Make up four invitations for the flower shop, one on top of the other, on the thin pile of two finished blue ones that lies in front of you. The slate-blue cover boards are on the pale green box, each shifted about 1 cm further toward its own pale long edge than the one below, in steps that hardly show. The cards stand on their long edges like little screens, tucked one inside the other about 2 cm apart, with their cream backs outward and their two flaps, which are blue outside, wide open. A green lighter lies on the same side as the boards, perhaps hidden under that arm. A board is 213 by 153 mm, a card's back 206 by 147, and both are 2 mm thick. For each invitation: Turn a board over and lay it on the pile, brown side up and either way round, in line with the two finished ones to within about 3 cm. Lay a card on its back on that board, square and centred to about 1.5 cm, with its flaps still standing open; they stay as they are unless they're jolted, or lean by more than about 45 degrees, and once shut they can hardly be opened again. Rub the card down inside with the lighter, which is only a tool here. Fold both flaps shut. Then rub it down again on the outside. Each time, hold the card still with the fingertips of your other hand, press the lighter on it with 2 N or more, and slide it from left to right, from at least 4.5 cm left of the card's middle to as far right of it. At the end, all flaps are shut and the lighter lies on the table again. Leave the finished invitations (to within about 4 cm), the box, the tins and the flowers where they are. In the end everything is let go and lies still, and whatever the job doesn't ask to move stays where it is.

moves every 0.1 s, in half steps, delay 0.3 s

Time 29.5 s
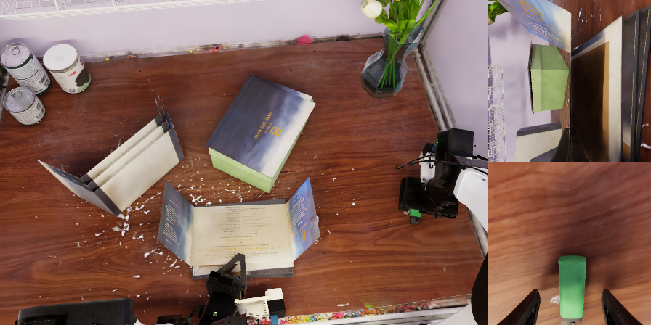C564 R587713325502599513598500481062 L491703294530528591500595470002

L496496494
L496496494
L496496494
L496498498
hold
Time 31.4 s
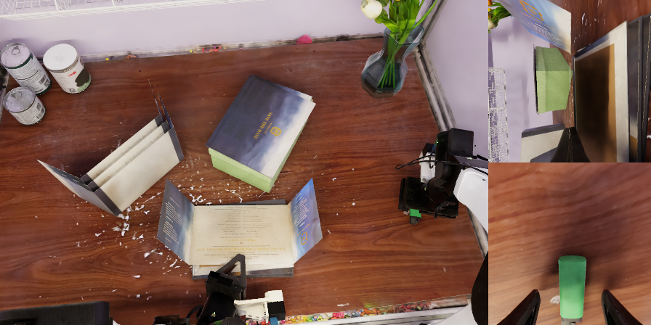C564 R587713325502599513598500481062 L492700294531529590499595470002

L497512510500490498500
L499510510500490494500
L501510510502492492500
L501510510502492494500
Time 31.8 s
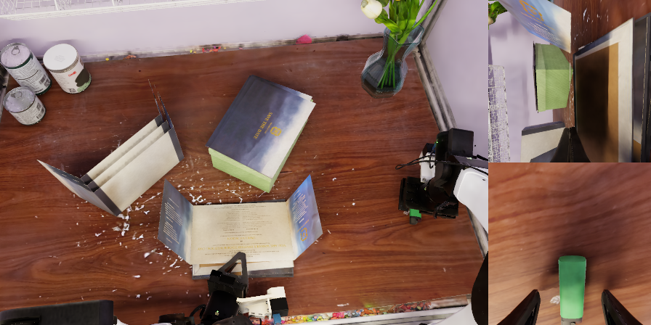C564 R587713325502599513598500481062 L491700295528530591498595470002

L501504510502492494500
L499498510502492494500
L499498510502492494500
L499498510502492494500
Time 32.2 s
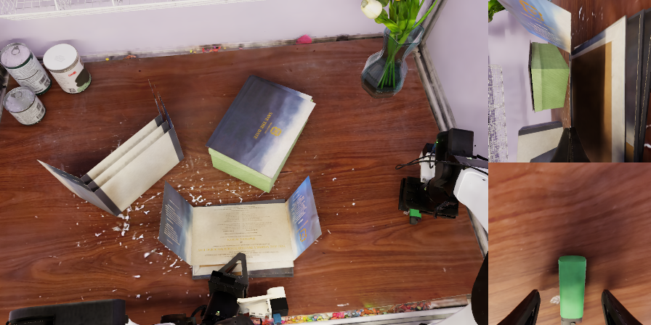C564 R587713325502599513598500481062 L491702295527530591499595469002

L500498508502492496500
L502498508502494496500
L502498504
hold
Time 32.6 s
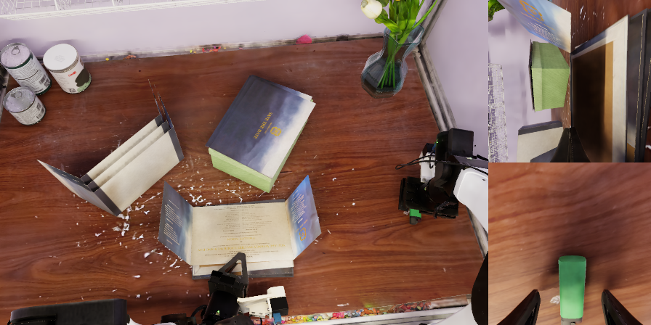C564 R587713325502599513598500481062 L491702295527529592500595470002

hold
hold
hold
hold
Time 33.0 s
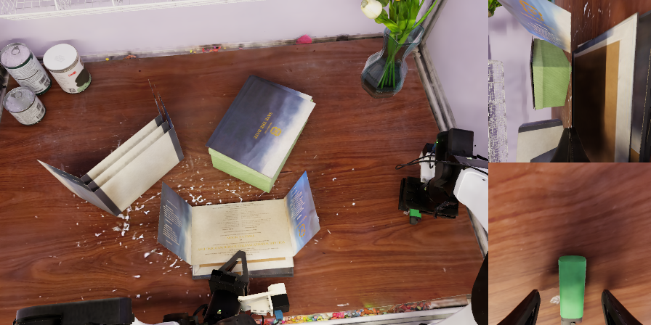C564 R587713325502599513598500481062 L491702296525528593502596471002

hold
R500500500500500500460 L500504500500500500540
R500500500500500500460 L500506500500500500540
R500500500500500500460 L502506500500500500540
R500500500500500500476 L500502500500500500538
R500500500500500500477 L500500500500500500532
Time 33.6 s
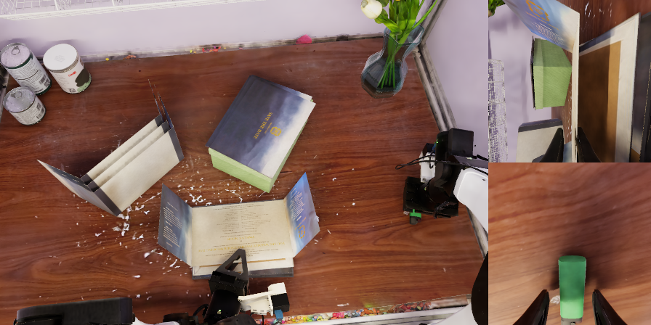C564 R588713325502599513598500481034 L491702296525528593502596471027

R500500500500500500477 L500500500500500500514
R500500502500500500477
hold
R486486497500496500490 L502500492
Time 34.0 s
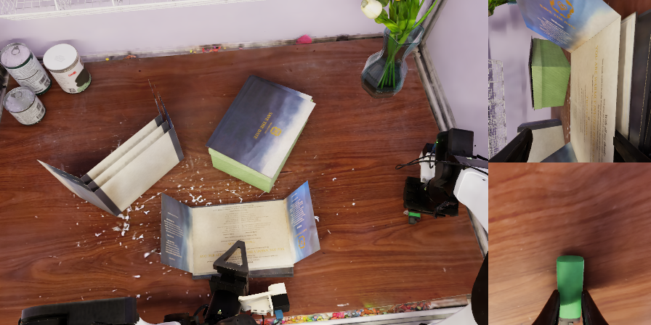C564 R587713325502599513598500481023 L491703296525528593502596471077

R472472492502492500490 L503500486498502500500
R457452485504486500490 L503500482
R443436481506482500490 L501502480
R447440477502482500490 L501500482
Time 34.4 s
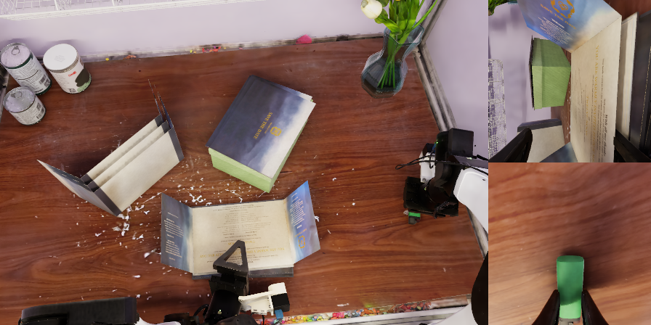C564 R587713325502599513598500481023 L491703296524528593503596471078

R446444471500482502490 L501496484
R446444469498482502490 L501496482
R446442473500482502490 L501496482
R449440479502482502490 L499496482
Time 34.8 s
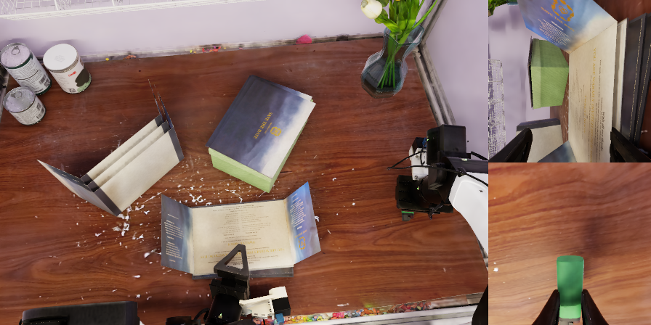C564 R579703323501598518600500491023 L492703294525528593503595470078

R455448481502486502490 L499498484
R463458482500488502490 L499496486
R469464484498490502490 L499496488
R475470486500492502490 L499496488
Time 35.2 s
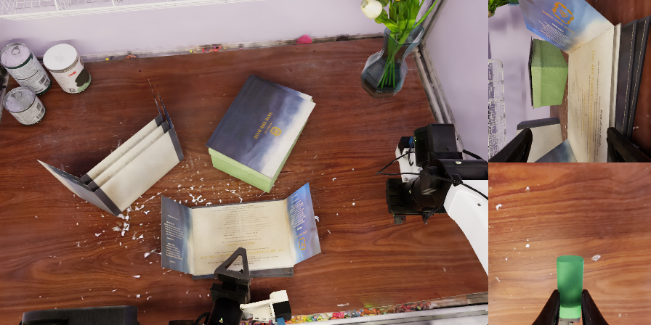C564 R571695320499598519600501501023 L492703292524528593503595470078

R481476491 L499496490
R482478493 L501496490
R484478495502496502490 L501496490
R482478497 L501494490
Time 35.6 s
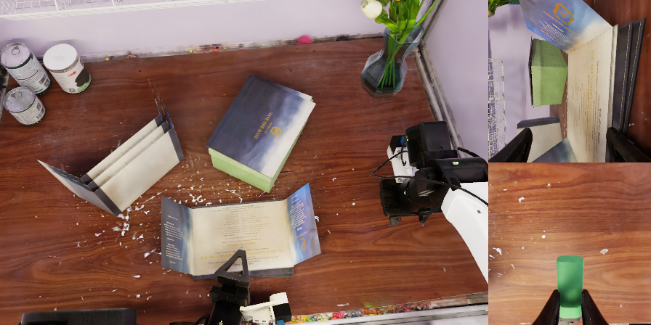C564 R567690317498598519600501506023 L492703291524528593503595470078

R482478499502494500490 L501494488
R482476499502494500490 L501494490
R488480499 L501492490
R492486500 L498492492
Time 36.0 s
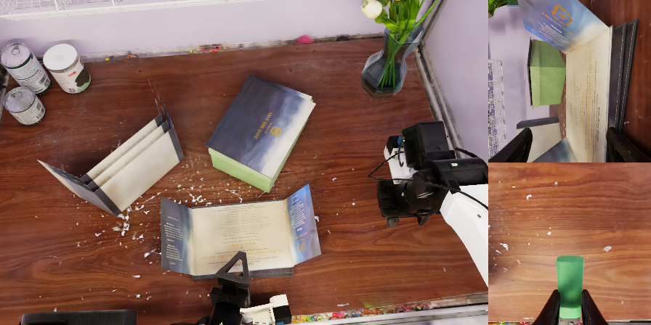C564 R565689316497598519600501508023 L492704290525528593503595470078

R496488500 L498492494
R496490502 L498492494
R496488504 L498492494
R496488504 L500494496
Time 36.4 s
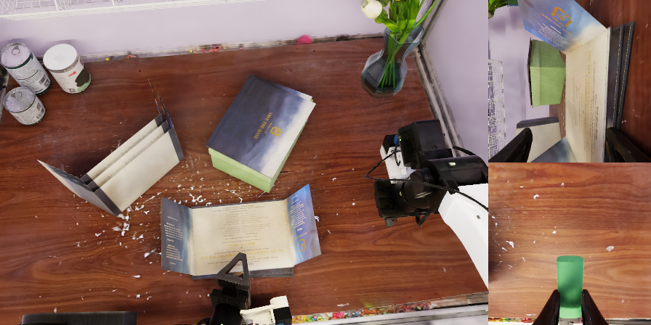C564 R564687316497598519599501510023 L492704290524528593503595470078

R496490504
R498494502
hold
hold
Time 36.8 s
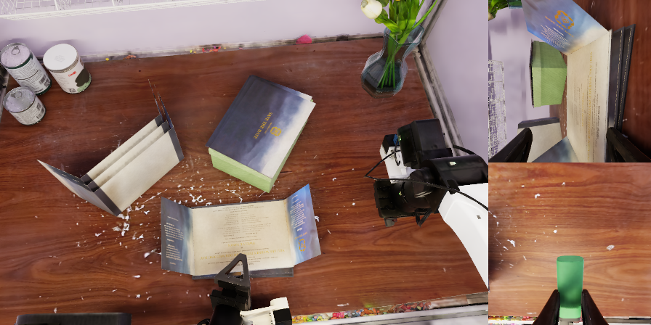C564 R563686316497598519599501510023 L492703289525528593503595470078

hold
hold
R478492495502492502490 L500500500500500500460
R455484487504484502490 L500500500500500500460
R433474482506476502490 L500500500500500500460
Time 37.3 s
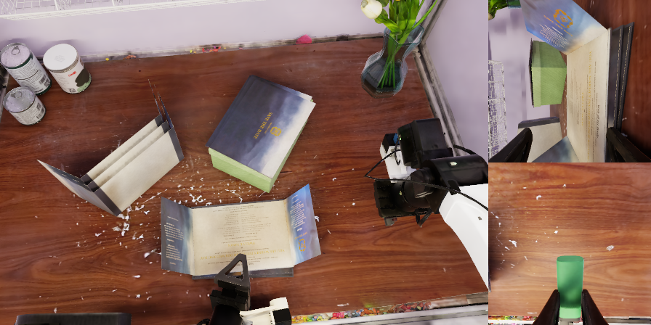C564 R563686316497598519599501510023 L492703289525529593502595470078

R423468477506474500490 L500500500500500500462
R423468477504474500490 L500500500500500500470
R447478483502482500490 L500500500500500500493
R451482483502484500490 L496500502498500502500
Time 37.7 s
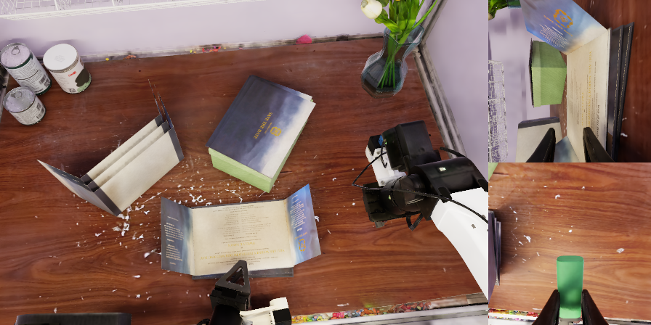C564 R555683314494598521598502520023 L492703289525529593502595470019

R445482481502484498490 L494502504494500504500
R429476478504480498490 L492502506490500505500
R445480485504484500490 L494504506490500503500
R448488491502490498490 L494510506484502507500
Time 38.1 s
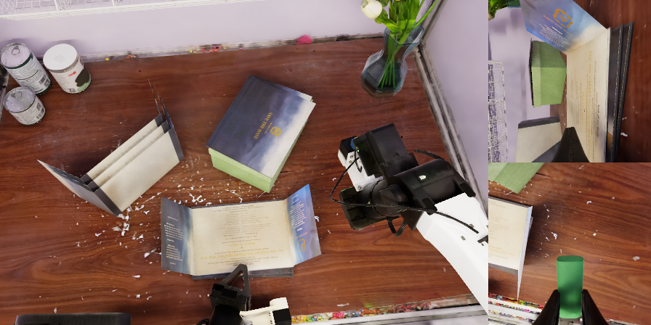C564 R544679311490597522594502533023 L492703289525529593502595470000

R444496495500494496490 L490516507475504511500
R424496493500492496490 L488516507471506514500
R440502496498496496490 L490516505473506512500
R444508501 L490522501471506514500
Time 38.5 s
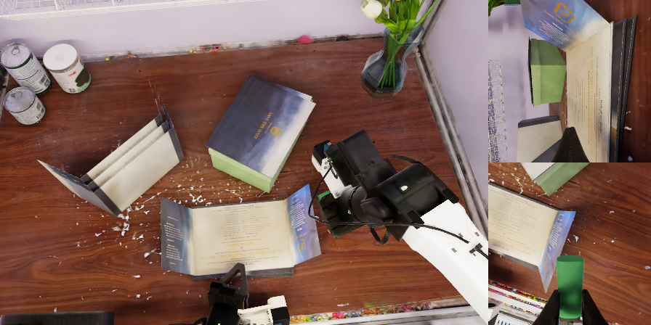C564 R533674308485596524590503544023 L491702290524533591500594466000

R442510505498506496490 L486528501469506518500
R426510506500504496490 L484526503465506518500
R442512505 L486520501471506514500
R442518507498506496490 L486522499471506514500
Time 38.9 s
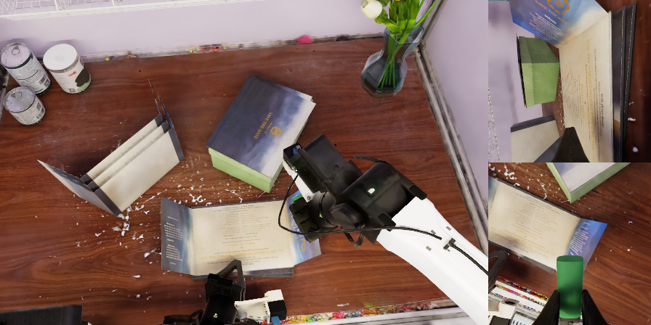C564 R521672306484596523587503548023 L489702291523543587495590457000

R437524510498508494490 L486524497469508516500
R421528511498506494490 L484522501467508518500
R440528506498506494490 L488516499471508514500
R449540507498506494490 L492524494477508513500
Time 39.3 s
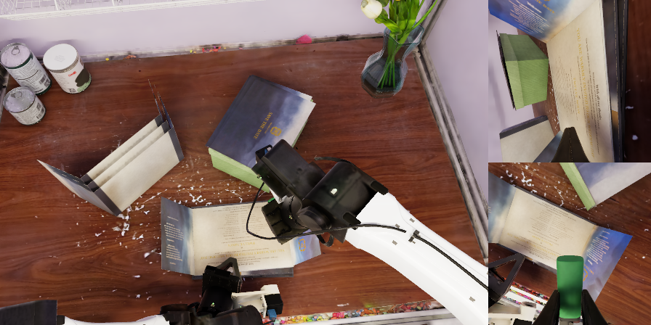C564 R510673305484596522587503549023 L486703293520555581490584446000

R449550509498508494490 L494532492481508511500
R435562510496506494490 L496538494483508509500
R445554511498504494490 L496534496485506509500
R449558513498504494490 L496536496490506507500
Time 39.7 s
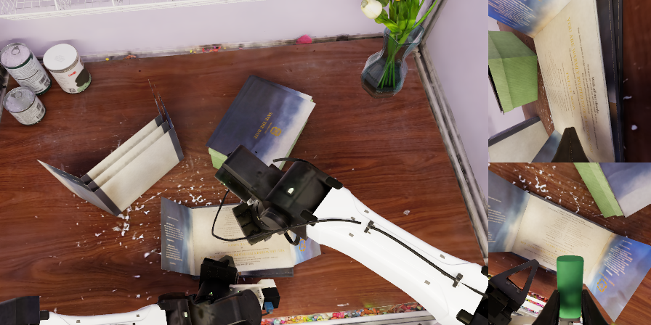C564 R500676305485597520587503549023 L485704293518564575486577438000

R451562513498504496490 L498536496492506508500
R441572513496504496490 L498538496494504506500
R453566511496502496490 L496536496494504506500
R453570509496502496490 L494538496494504506500
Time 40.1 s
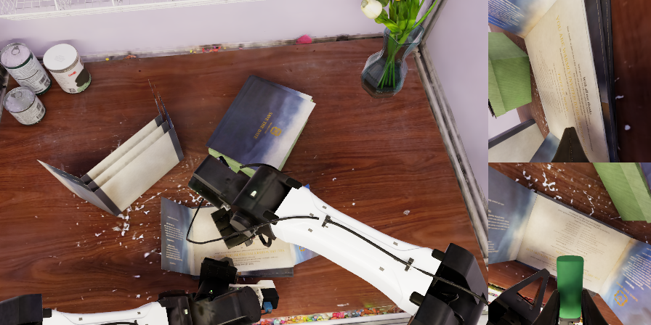C564 R491683305488598517588502548023 L484706293518567572485574435000

R449568507494502496490 L494536496494504506500
R442574507494502496490 L494538496494504506500
R452568503494502496490 L494536496494504506500
R468566500494502496490 L494530496494504506500
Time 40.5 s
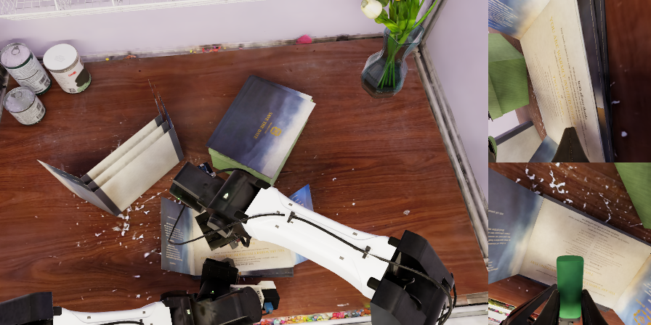C564 R484692305491598515588501547023 L485708293518567572484574435000

R480558501494502498490 L494526496494504506500
R480554503 L494524496494504506500
R484546501 L492524496494504506500
R488546501 L492524496494504506500
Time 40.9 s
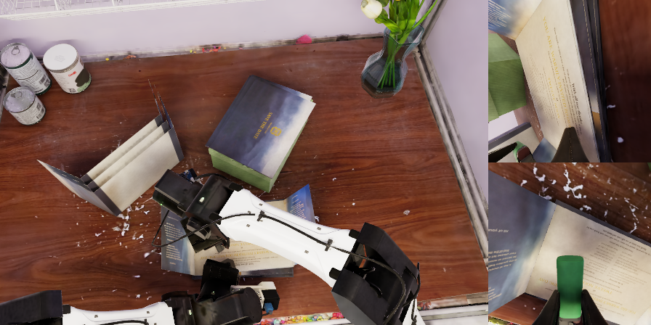C564 R477700305492599513588501547023 L485710293518567572484574435000

R492546500 L492522496494502506500
R496546500 L496514498
R502550498496500496490 L498508498
R506556494494500492490 L498508498
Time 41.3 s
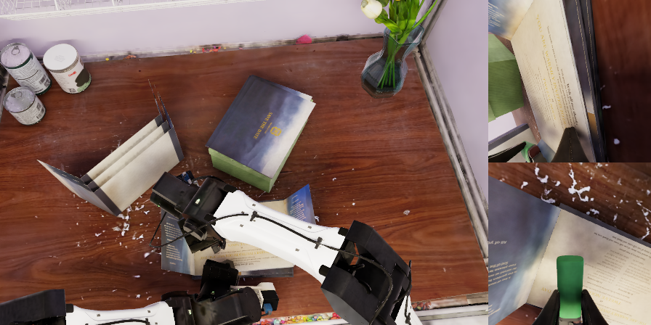C564 R475703306491599513588502547023 L484712293518568571483573434000

R511560491493500490490 L496506498
R513562491493500490490 L496506498
R513554491494500492490 L496506498
R513548491494500492490 L496506498
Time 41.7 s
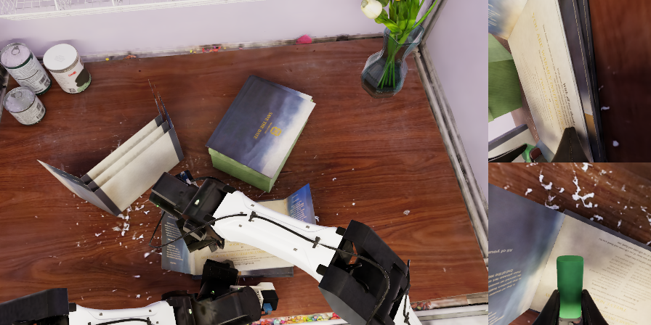C564 R474705307490599513588503547023 L484712293518568571483573434000

R510542493494500494490 L496506498
R508538492494500494490 L496504498
R508538492494498494490 L496504498
R510540493494498492490 L496506498
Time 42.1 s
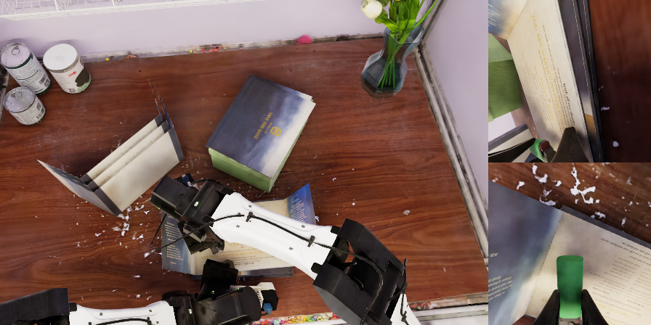C564 R474707306491599513589502546023 L484712293518568571483573434000

R510536493496500494490 L496504498
R508524494496500494490 L496504498
R504512498 L496504498
R504512498 L496504498
